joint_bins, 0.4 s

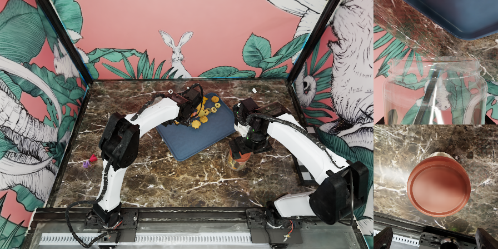R joints 25 78 68 -79 -2 9, 202 -204 156, -1 4 -100, 27 -96 -4, 93. L joints -39 122 100 -57 -55 77, 428 128 145, 60 55 -58, -79 49 -37, 82. Camera -139 8 871, 55 1 -83, 0 -100 -2

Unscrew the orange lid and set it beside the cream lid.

128 129 129 128 128 128 255 128 127 127 129 128 128 113
